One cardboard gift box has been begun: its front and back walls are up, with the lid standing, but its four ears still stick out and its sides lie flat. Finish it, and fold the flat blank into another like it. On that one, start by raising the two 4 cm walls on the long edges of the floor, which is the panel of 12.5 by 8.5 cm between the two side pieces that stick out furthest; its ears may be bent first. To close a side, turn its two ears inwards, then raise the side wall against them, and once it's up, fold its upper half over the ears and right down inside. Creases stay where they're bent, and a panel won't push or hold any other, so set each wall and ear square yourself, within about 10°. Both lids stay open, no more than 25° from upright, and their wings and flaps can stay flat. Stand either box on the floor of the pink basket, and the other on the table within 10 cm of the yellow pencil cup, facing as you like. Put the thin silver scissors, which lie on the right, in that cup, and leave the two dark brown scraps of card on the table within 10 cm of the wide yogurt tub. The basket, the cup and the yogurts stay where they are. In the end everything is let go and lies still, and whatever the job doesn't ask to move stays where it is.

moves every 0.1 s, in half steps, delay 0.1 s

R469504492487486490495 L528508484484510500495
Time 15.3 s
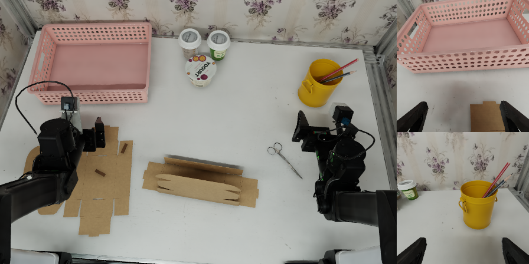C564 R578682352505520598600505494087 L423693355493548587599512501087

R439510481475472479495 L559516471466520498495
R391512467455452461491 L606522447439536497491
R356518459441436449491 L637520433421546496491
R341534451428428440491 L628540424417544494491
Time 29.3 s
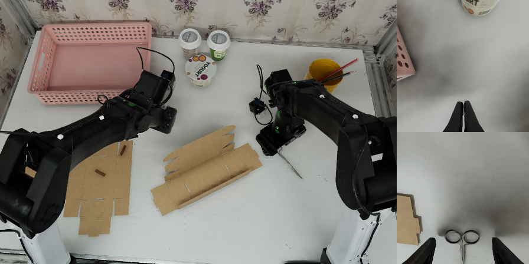C564 R555710342502600496581501559065 L481699363523585548592498460000

R498524496 L592536561489498509500
R496516498 L575542549487498510500
R496516498 L559548541487496510500
R498516498 L535552524487496512500
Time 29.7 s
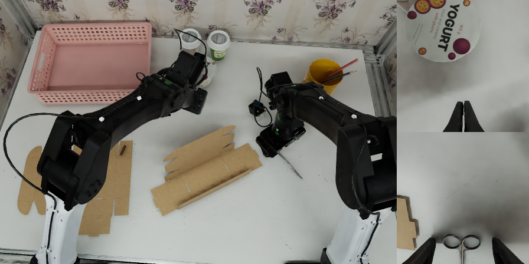C564 R555711341502600496580501560065 L500698376525584549590498457000

R498516498 L522554513487496512500
R498516498 L502562500487496512500
R496516498 L491570495487496512500
R496516498 L483564492489496509500
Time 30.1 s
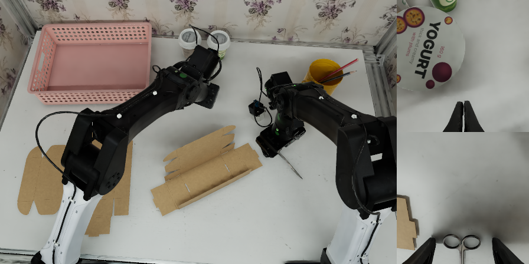C564 R555711341502600496580501560065 L506702380524585547590498457000

R496516498 L483554492491496509500
R496516498 L485544494493496507500
R496516498 L485542494493496507500
R496516498 L485542494493496507500
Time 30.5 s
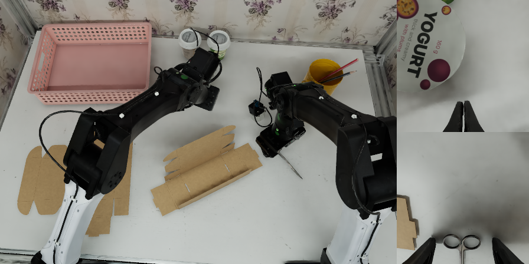C564 R555711341502600496580501560065 L506703379524585546590498457000

R496516498 L485542494493496507500
R496516498 L485540494493496507500
R496516498 L487534494495496507500
R496516498 L491522495497498504500
R496516498 L496506498
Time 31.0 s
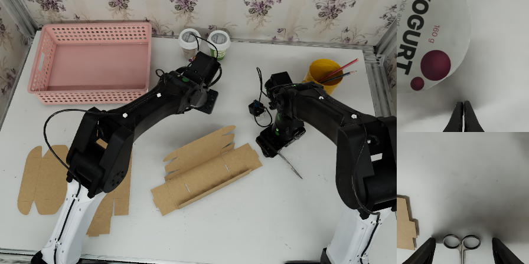C564 R555711341502600496580501560065 L505708379521587544591499458000

R496516498
R496516498 L500496502
R496516498 L500496500
R496516498 L500496500
R496516498 L502496500
R496516498 L502496500
R496516498 L500496500
R496516498 L500496502
R496516498 L500496502
R496516498 L502496500
R496516498 L502496500
R496516498 L502496500
R496516498 L500496502
R496516498 L500496502
R496516498
R496514498498500504495 L491490493500500500528
R496512500498500504495 L480484484502498500528
R496512498498500504491 L456478467502498500517
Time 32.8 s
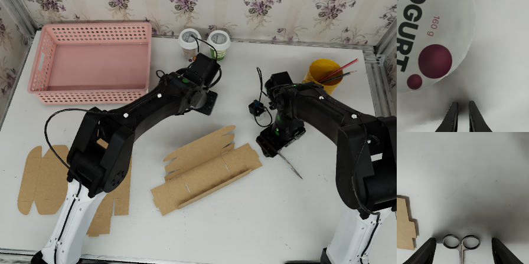C564 R555711342502600496580500560061 L504710378520588543591500459028

R494510497498500504491 L438462455506498497500
R493510495498500504491 L450462470506498497500
R493510495497500504491 L449458480509496493500
R495510493497500504491 L451458482513498492500
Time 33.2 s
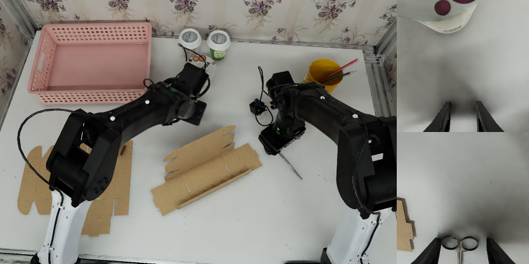C564 R555711342502600497581500559050 L496709370518589542592501460028

R495510493497500504491 L435462464511498493500
R495510491496500502491 L457456479513500492500
R495510491494500503491 L460452487515500490500
R495510491494500503495 L458456483517502490500
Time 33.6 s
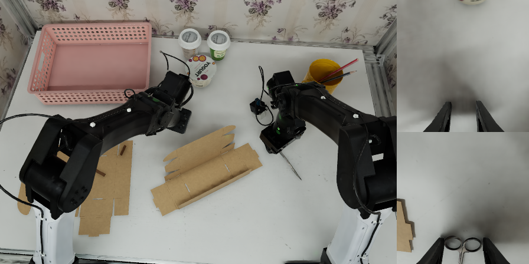C564 R556711343501600498581500559044 L486708364516589543593501463028

R495510491494500503495 L439464465513500492500
R495510491494500503495 L448466472511500493500
R495510491494500503506 L453462478513502492500
R495510491 L452466474513502490500
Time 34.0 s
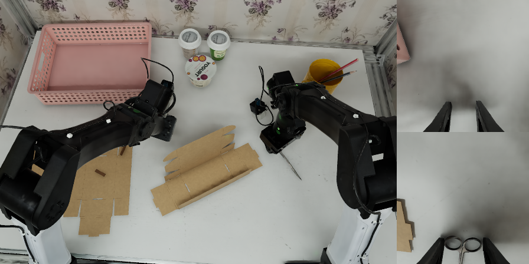C564 R556711343501600498581500559044 L475706358515587546594502465028

R495510491 L439472461511502493500
R495510491 L452474472511502493500
R495510491 L454474473513504492500
R495510491 L456476473513504492500
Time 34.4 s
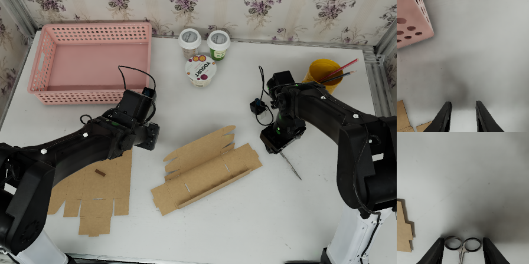C564 R556711343501600498581500559044 L465704351516586549594502467028

R495510491 L449482466511504493500
R495510491 L454480473511504493500
R495510491 L474478485511504493500
R495498491 L483482490509506493500
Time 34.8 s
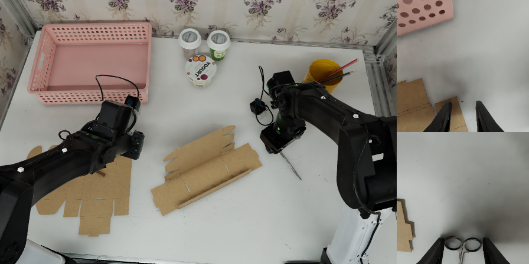C564 R556711343501600498581500559044 L456704346515585551595501469028

R495488491 L489486489507506493500
R495482491 L486488488507506495500
R495476495 L489488489507504495500
R495470495 L491486491507504495500
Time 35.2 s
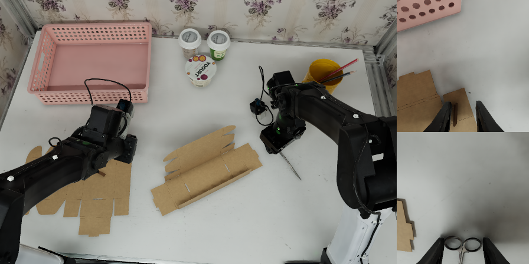C564 R555711342501600497581502559044 L452703343516584552595501469028

R498464498 L491486495507504495500
R499460506 L491488493507504495500
R499456510 L491490493507504495500
R499460510506500499500 L495488495507506495500
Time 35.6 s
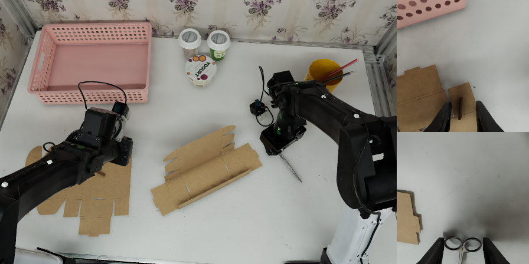C564 R555709341500600493581504559044 L450704342516584552595501469028

R499464510506500499500 L500486500507506495500
R499466510506500499500 L506486503507506495500
R499466512508500499500 L506488501505504495500
R500466514508500501500 L506488501505504495500
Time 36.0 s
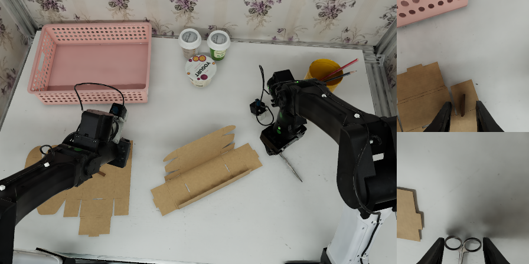C564 R555709340500600492581504559044 L449703341516583553595501469028

R500468514508500501500 L506488501505504495500
R499470512508500501500 L506490501505504495500
R499476508508500499500 L504492502
R500486504
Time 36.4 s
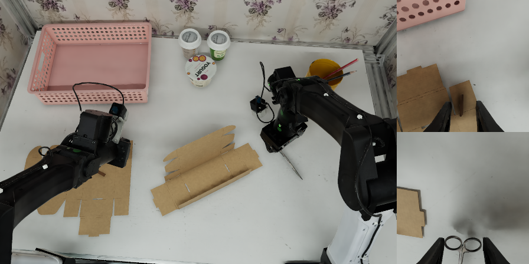C564 R555706342499600496581503559044 L450702341519582554594500467028

R502496502
hold
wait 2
R507476507512506503500 L491516491
R512446515527514507500 L484532482500502500500
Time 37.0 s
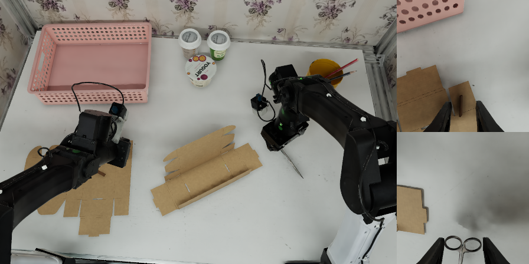C564 R555705342500600496581502559044 L450702341519582555594500467028

R530406529548524512500 L486544482
R545382541564534516500 L495546493
R565378556573540517500 L505526507
R571384568575542519500 L505518511
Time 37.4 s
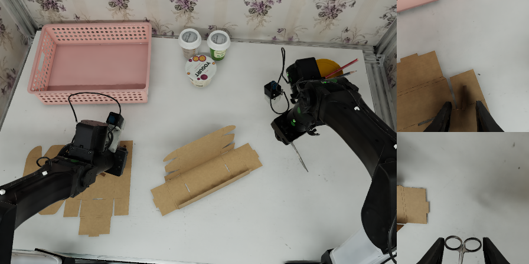C564 R559689345496598521586493550044 L447708338519582554594500467028

R574394580575540519500 L505510507
R577398587577540521500 L502508504
R578396597581538520500 L502512500
R579390603585538522500 L502514498
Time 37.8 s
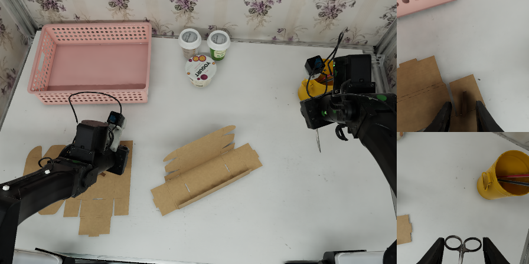C564 R573672353497584555595486526044 L448708339520580556594500466028

R571392606583534520500 L502512498
R567394607581532520500 L502508498
R552408594570524516500
R540424582560520515500
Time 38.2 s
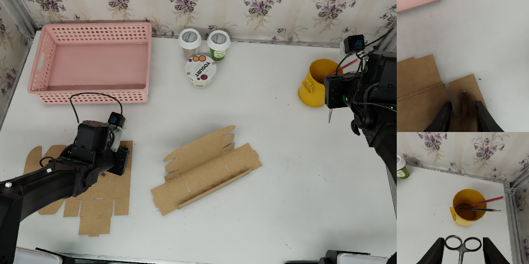C564 R584658365505560580599488503044 L448709339520581555594500466028

R523454560542512511500
R515478538527508507500
R511492523517504504500
R508498517512504503500
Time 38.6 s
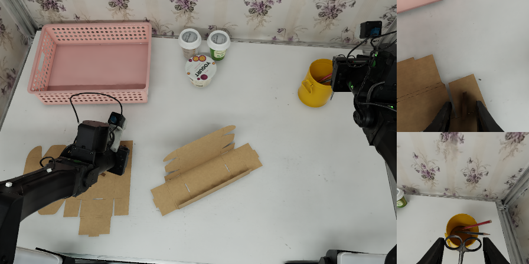C564 R587651372507545589600492496044 L448709339520581555594500466028

R508502515508502503500
R508504513508502503500
R508502513506502501500
R505498509506502501500
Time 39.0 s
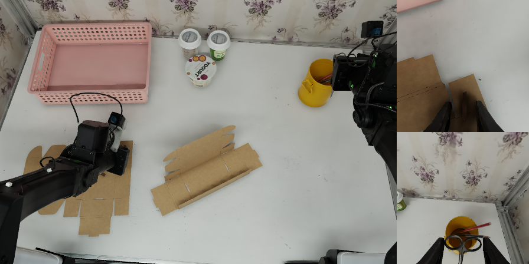C564 R588652373508544590600493494044 L448709339520581555594500466028

R503492508
R500492504
R500496502
hold
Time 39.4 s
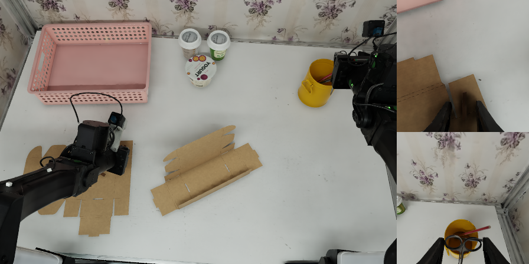C564 R588651375508541591600494494044 L448709340520581555594500466028

R500504498 L498502496
R500504498
R500504498
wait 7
R505498528 L500502498498500500495
R511492557500502500500 L500500498498500500495
R512488563 L502500498498500500491
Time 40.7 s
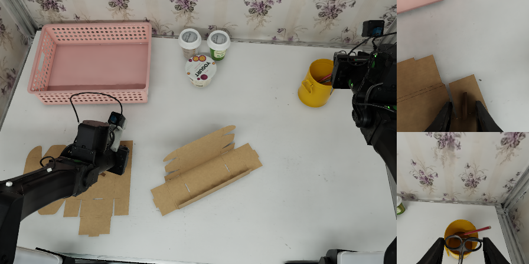C564 R588652376508542590600494494044 L448709340520581555594500466025

R511476573 L502500498500500500491
R511472577506502499500 L502500500500500500491
R509472573506502499500 L502500500500500500492
R508490564 L502500498500500500494
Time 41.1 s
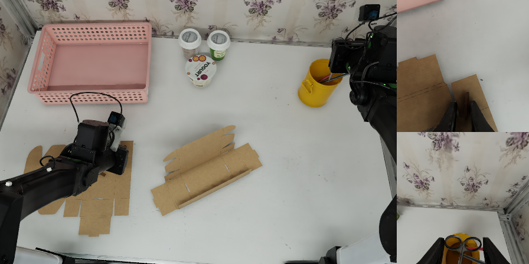C564 R590652388508542590600494494044 L447709340519581555594500467012

R508502551 L502500500500502500495
R506514535 L502500500500502500495
R504520520506502499500
R500534504508502499500
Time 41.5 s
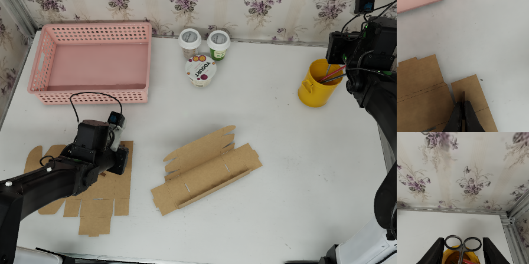C564 R591657395509544589600494493044 L447709340519581555594500467001

R501552494510502499500
R502544496508502499500
R502536500510502499500
R501524506514502498500
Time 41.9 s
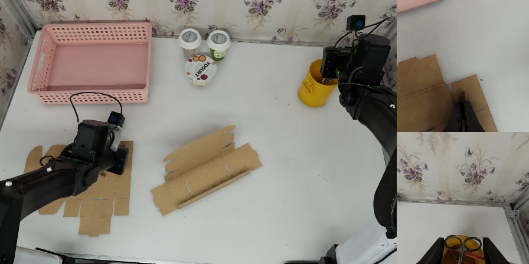C564 R591668392509546588600494493044 L447709340519581555594500467001

R500526504512502499500
R502530502510502499500
R502518504510502499500
R503508506510502499500 L502492500
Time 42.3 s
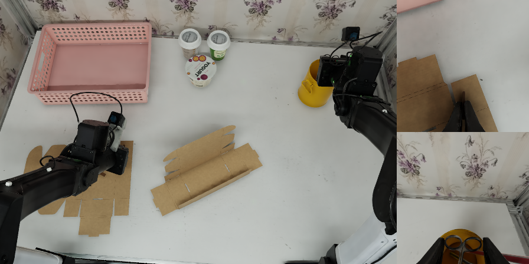C564 R590675390509545589600494493044 L447709340519581555594500466001

R501500508510502499500 L502484500
R503500508510502499500 L500478500
R503504506508502499500 L500474500
R502508504506502499500 L498470504
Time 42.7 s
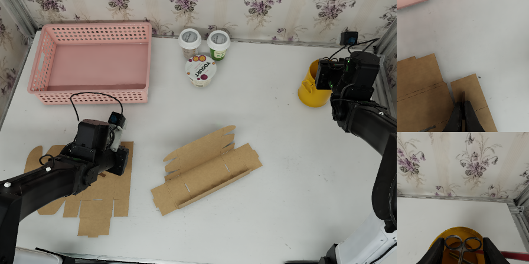C564 R590676390509543590600494493044 L448709338520583552594499466001

R502508504 L497464510506498499500
R502506504 L498460516510496499500
R503500506 L499462522512496499500
R501496506 L499462528516496500500
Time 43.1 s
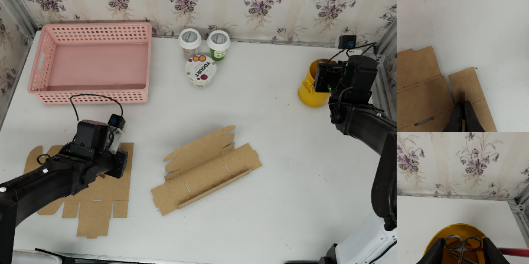C564 R590679390509543590600494493044 L448709335520585548594498465001

R503494506 L500462532516496498500
R503496506 L500462534518496498500
R503496506 L500462534518496498500
R500498504 L500462534518496500500
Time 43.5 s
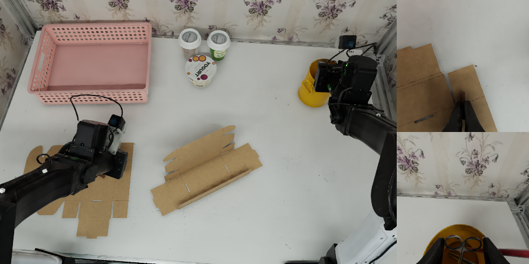C564 R591678390509542590600494493044 L448709335520586547594497465001

L500464532518496500500
L499470528514496500500
L498482520510496501500
L497494510
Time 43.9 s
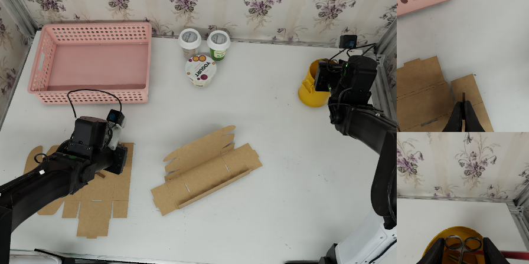C564 R591678391510541591599494492044 L448705338521583552594498465001

L497500504
hold
L500504498
L500504496
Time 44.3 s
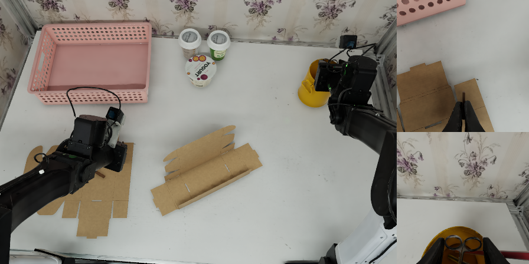C564 R591678391510541591599494492044 L448704340520581555594500466001

L500504496
L500504496
L500504496
L500504496
L500504496
L500504496
L500504496
L500504496
L500504496
L500504496
L500504496
R500500500500500500514 L524498513
R500500500500500500513 L548490530498502500500
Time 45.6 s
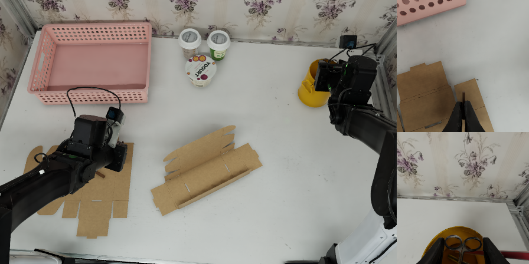C564 R591678391510541591599494492047 L448704340520581555594500466001

R500500500500500500509 L586484562498504500500
L607478588
R500482500 L619484598502500500500
R498464500 L618492594
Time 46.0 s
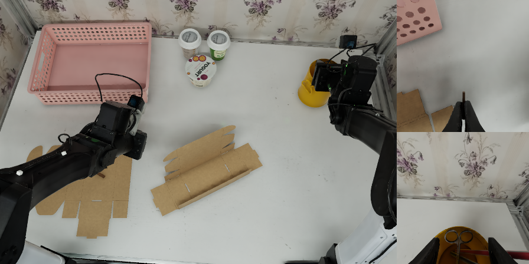C564 R591678390510541591599494492056 L466701351524581554592499461001

R498446484 L614502591498498502500
R496424468 L612506591
R495408442506500499500 L607512588497498504500
R492414416508500499500 L603518582495498505500
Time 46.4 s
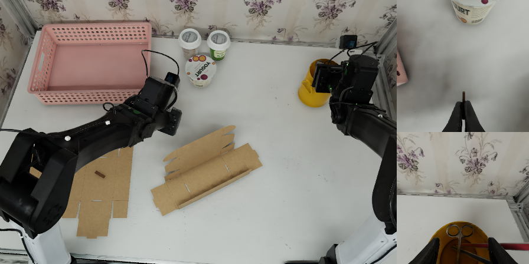C564 R590675388510543590599494492056 L485700365525580554591499459001

R466456403500474498495 L587526568495498505500
R440488407494448497495 L571532556493498507500
R416506407489418493491 L547538539493498507500
R399510401489402493491 L534538528493498507500
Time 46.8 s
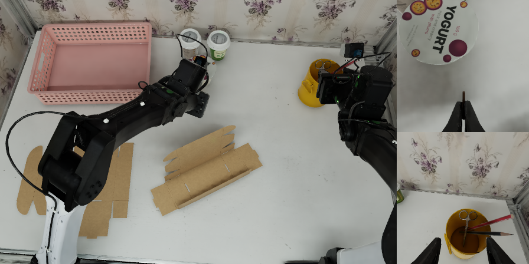C564 R585669374499542591600494504050 L501701377527580554591498458001

R386508393489390491491 L512548515495496507500
R373506385489384493491 L501554508495496507500
R370508377489380493491 L496544502497496504500
R373504370489378495491 L497532504
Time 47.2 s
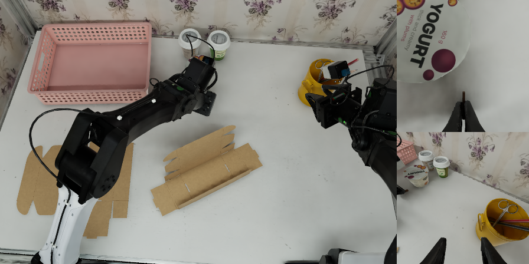C564 R571672361460550577586493550037 L505706379525582552591499458001

R377494370492380497491 L497522506
R379500366490380499491 L497520506
R378512356484380502491 L497522504
R381512349482382502491 L496520502
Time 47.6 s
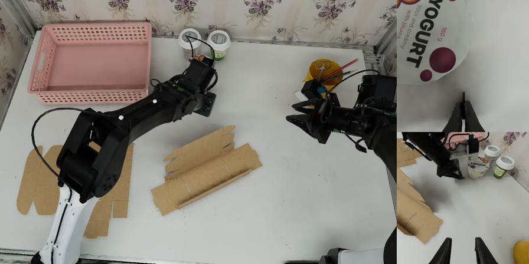C564 R554674347429557541545492589024 L505707379525581552591499459001

R402502359484398504491 L496516502
R420492373485412506491 L498506502
R455482409489444507493
R479476440489470509494 L500496502
